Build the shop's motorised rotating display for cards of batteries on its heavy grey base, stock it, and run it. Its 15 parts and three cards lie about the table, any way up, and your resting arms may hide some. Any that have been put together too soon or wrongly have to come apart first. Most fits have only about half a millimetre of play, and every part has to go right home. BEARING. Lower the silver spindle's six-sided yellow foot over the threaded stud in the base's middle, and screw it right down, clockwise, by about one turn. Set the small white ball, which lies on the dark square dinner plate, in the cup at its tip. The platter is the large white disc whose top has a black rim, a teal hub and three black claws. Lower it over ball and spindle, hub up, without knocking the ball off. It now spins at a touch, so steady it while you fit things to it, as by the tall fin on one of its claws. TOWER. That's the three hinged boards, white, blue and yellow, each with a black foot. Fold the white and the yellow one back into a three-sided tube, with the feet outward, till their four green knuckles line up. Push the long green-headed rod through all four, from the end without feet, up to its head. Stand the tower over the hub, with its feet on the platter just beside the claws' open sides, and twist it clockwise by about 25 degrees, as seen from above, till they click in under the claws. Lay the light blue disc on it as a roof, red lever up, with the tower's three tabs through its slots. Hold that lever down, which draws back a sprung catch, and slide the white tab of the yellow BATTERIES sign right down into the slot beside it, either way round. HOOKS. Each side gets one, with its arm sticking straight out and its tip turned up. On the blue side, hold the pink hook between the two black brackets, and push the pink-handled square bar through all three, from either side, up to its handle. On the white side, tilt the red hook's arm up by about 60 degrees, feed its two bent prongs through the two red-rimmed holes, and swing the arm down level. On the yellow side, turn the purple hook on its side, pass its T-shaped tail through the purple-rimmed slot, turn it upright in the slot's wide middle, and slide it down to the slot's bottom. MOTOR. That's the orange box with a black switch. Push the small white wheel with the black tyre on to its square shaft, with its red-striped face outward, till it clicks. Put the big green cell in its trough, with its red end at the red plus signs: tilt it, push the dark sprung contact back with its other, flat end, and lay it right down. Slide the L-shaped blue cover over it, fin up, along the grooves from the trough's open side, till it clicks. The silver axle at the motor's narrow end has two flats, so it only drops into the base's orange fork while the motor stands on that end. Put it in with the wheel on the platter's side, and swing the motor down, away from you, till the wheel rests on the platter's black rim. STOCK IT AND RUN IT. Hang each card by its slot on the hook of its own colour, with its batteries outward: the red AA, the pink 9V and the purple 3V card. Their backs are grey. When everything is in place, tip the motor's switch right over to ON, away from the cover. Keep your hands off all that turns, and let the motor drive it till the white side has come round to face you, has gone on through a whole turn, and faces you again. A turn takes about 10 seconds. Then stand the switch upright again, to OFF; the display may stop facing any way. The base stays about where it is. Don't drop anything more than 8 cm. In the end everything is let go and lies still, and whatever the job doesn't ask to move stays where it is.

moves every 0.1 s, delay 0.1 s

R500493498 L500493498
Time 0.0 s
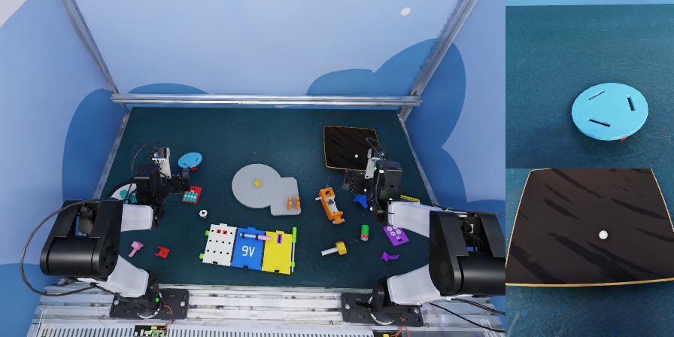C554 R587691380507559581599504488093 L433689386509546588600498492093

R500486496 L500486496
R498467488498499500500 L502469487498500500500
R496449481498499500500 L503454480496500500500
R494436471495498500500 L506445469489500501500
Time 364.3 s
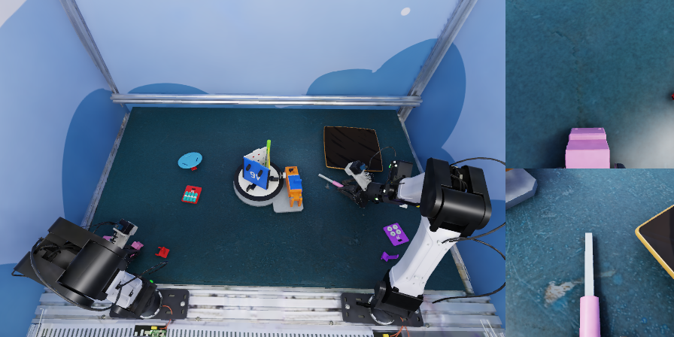C554 R574708379434555551561500579025 L408710326533581549584499446023

R501501499500500500485 L499503496497501501487
R502501501500500500493 L499503496497501501494
R503501502 L498503497498501502500
R502501502 L498503497498501502500
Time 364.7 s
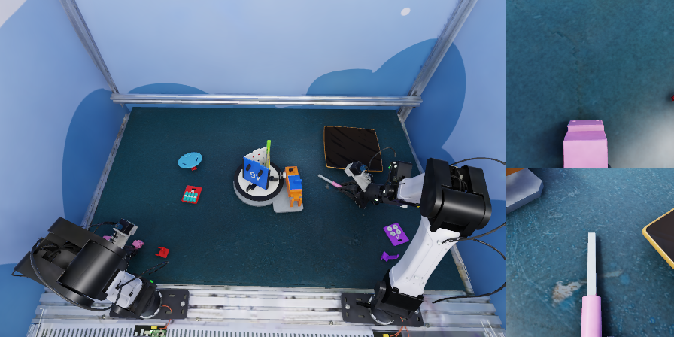C554 R573708379433555550560502580012 L408710326533580549584498447010

R502501502 L498503497498501502500
R501501502500500499489 L498503496498501502490
R501500502500500499489 L498503496498501502490
R501501501500500500489 L498503497498501502491
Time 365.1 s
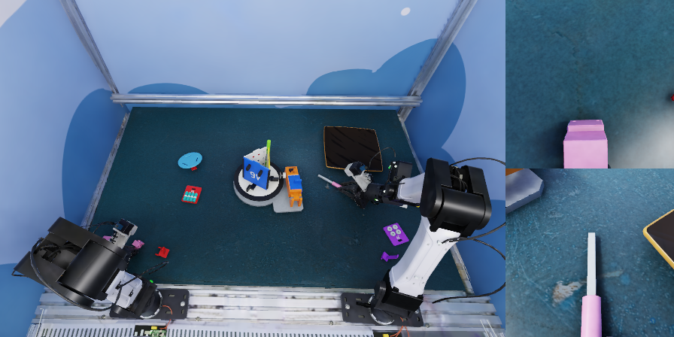C554 R573708379433555549560502580012 L408710326533580549584498447009

R501500501 L499503497498501502491
L498503497498501502491
L498503497498501502491
L498503497498501502491
L498503497498501502491
L498503497498501502491
L498503497498501502491
L498503497498501502491
L498503497498501502491
L498503497498501502491
L498503497498501502491
L498503497498501502491
L498503497498501502491
L498503497498501502491
L498503497498501502491
R500497501 L498499497498501502491
R500493501 L498496497498501502491
R500486500 L498488497498501502491
R500479500 L498480497498501502491
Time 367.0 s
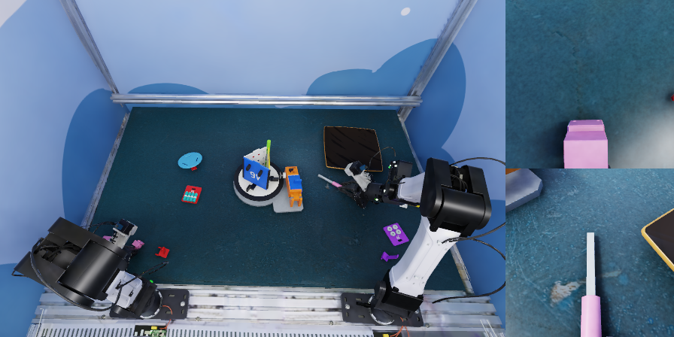C554 R573708379433555549560502580011 L408710325533581549584498446009

R500475500 L499478498
R499473501 L501476501
R498475502504499501490 L504482501501501497491
R498478503505499502490 L505485502502501496491
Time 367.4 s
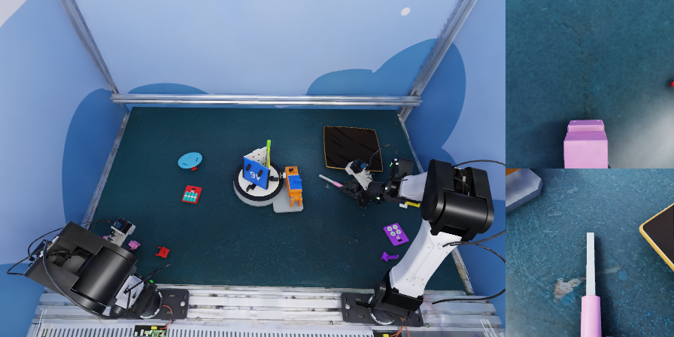C554 R574707378435559548561503579011 L406707324529584546584500446009

R497480503505499502490 L505487503502501497491
R497481504505498502490 L503488503503500497491
R497480504505498502490 L502488504503500498491
R497480504506498503490 L502488504504500498491
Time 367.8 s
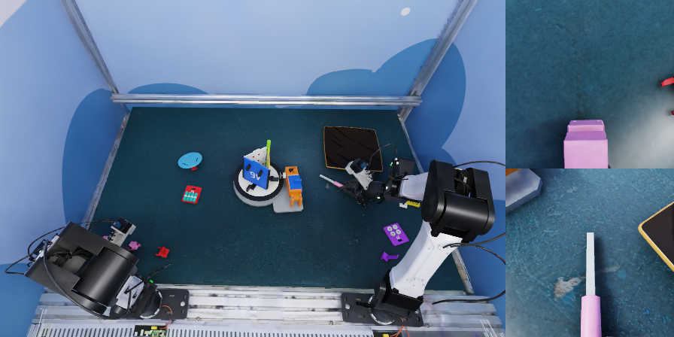C554 R574706378435559548562504579011 L407706324531584544584498446009

R497481505506498503490 L502489505504501499491
R496486503504498503490 L503492504503500498491
R496492502503498503490 L503495504503501498491
R497496500 L501497503
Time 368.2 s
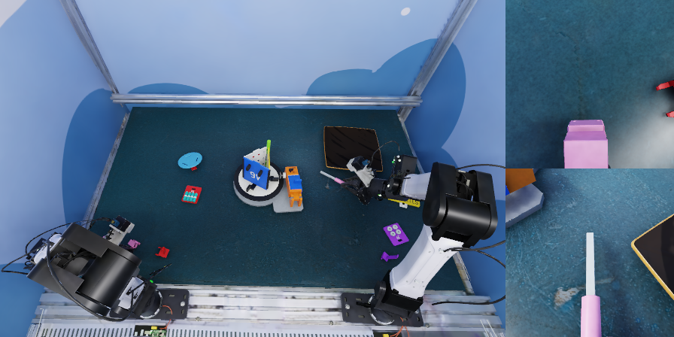C554 R574702379435557550561501579011 L407704324531584545584498446009

R498498500 L500499502
hold
hold
hold
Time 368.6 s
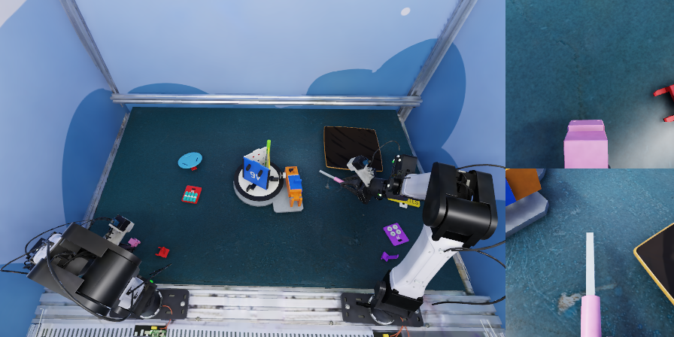C554 R573701379433555549560501580011 L408703325532582547584498445009

hold
hold
hold
hold
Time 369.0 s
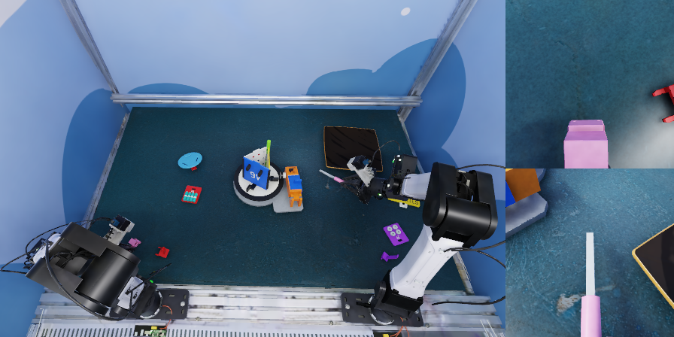C554 R573701379433555550560501580011 L408703325533582546584497445009

R499499496 L499500504498501501491
R498496492 L500500508495501501491
R492488481 L501498521490502502491
R487482470 L502497530485502502491
R488485471498499501490 L499498527485499503491
R485485470497499501490 L499499527485495504491
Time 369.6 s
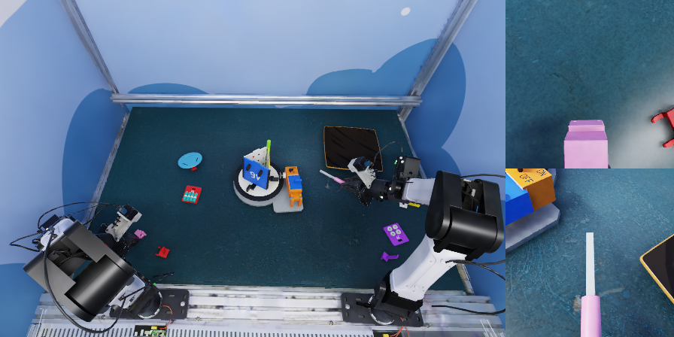C554 R571696375433554552560498580011 L412701332537585537577494437009

R481488467496499502490 L503499528485493506491
R476487460495498502490 L507497534485495507491
R482491471495499502490 L501498526489494507491
R480492476495499502490 L502498524491492508491
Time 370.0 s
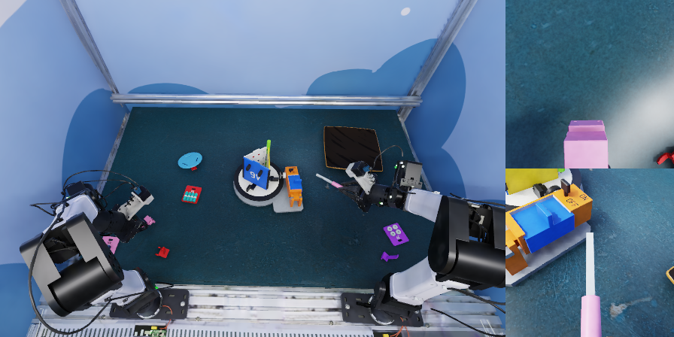C554 R566688366432552551558496581011 L417700342535590525575489435009

R475494475494500502490 L507498525492491509491
R468492469494499502490 L515495532493494510491
R478494478495501501490 L508496527496493508491
R479497485495502500490 L508495526498491508491
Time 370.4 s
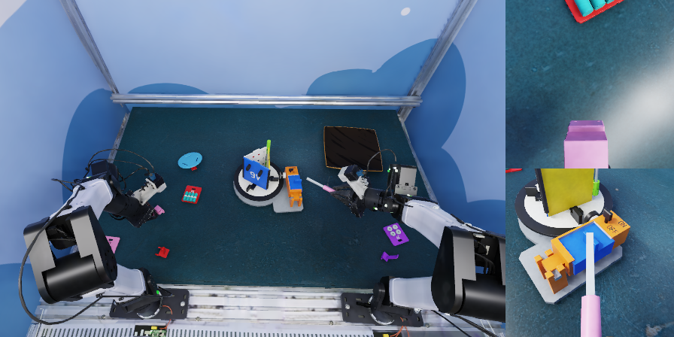C554 R556682359428549549554496584011 L423698350531593518575488435009

R475501487493503500490 L512495525498491508491
R466499484494502500490 L520493531499493509491
R477498491497504499490 L514494526501493508491
R480500501498506499490 L514494524502492508491
